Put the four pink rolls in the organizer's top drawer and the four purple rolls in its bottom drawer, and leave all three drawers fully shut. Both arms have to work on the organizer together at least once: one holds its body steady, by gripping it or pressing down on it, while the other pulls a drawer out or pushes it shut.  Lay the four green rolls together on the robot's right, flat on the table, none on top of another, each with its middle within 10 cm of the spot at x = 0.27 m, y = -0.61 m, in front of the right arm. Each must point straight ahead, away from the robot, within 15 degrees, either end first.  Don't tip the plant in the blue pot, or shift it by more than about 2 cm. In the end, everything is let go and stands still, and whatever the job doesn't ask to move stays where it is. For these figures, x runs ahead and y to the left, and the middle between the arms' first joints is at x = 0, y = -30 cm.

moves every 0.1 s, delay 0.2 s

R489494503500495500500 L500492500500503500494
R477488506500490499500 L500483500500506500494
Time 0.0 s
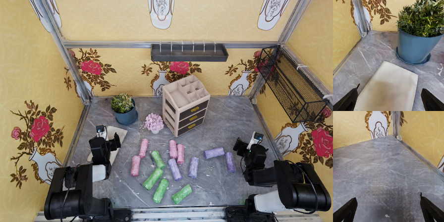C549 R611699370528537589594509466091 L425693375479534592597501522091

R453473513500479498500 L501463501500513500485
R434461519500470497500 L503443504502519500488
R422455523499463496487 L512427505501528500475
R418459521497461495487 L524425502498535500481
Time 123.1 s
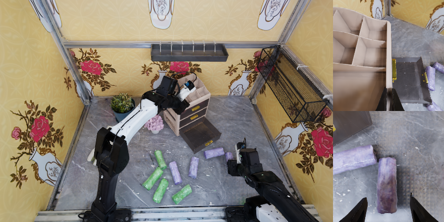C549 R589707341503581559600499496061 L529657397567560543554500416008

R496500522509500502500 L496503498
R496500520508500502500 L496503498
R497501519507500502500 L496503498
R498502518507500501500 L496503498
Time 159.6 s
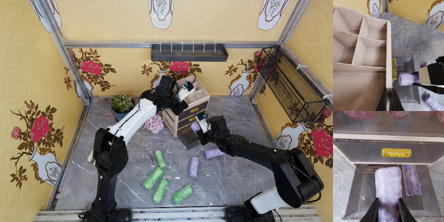C549 R546690380464563569587495550025 L528657395567562541552500414008

R487485499510499511490 L499502508501495500492
R488485499509499510490 L499503508500495500492
R488485500508499509490 L499503508500495500492
R490488499507499508490 L499502508501495500492
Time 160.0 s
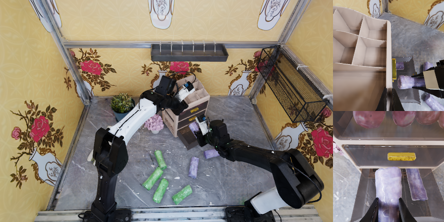C549 R544690380460556573587498549025 L528657395567562541552500414008

R491492499507499506490 L499502509501495499492
R492494499506499506490 L499502509501495499492
R492497499505499505490 L499502508501495500492
R492498500505500505490 L499503508501495500492
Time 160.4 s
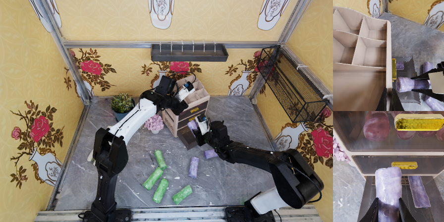C549 R542687381457549576587499550025 L528657395567562541552500414008

R493500499505500505490 L499503508501495500492
R493500499505500505490 L499503508500495500492
R494499500505500505490 L499502508500495500492
R494497501505501505490 L499502508501495500492
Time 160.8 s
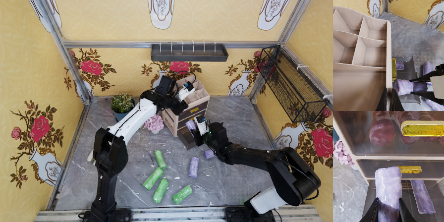C549 R540687381454544577586500551025 L528657395567562541552500414008

R495497500505501505490 L499502509501495499492
R496498499505501504490 L499502509501495499492
R497501499504500504490 L499502508501495500492
R497503499503500503490 L499503508501495500492
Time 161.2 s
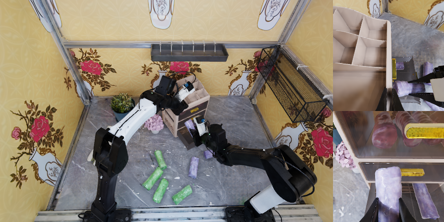C549 R538687382453540579586500551026 L528657395567562541552500414008

R497506499502500503490 L499503508500495500492
R498507498 L499503508500495500492
R499508497 L499502508501495500492
R499508496 L499502509501495499492
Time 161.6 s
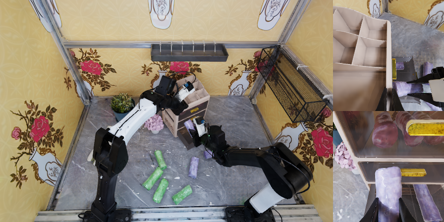C549 R538689382453538580586500551025 L528657395567562541552500414008

R499508497 L499502509501495499492
R498508497 L499503508500495500492
R500507494 L499503508501495500492
R502506491 L499502508501495500492
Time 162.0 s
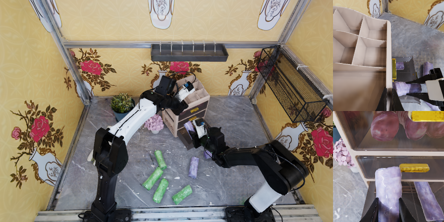C549 R538692382453538580586500551025 L528657395567562541552500414008

R504503489 L499502508501495500492
R505503487 L499503508500495500493
R505502486 L499503508500495500493
R506499486 L499502508501495499492
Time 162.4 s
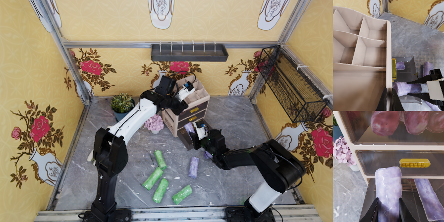C549 R538694381452536580586500551025 L528657395567562541552500414008

R505495486 L499502509501495499493
R505494487 L499502508501495500492
R505494488 L499503508501495500492
R504495488 L499503508501495500492
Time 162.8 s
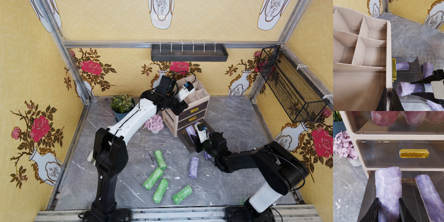C549 R540695378453538580586500551025 L528657395567562541552500414008

R503495490 L499502508500495500492
R502495492 L499502508501495500492
R501495494 L499502508501495500492
R501495494 L499502509501495499493
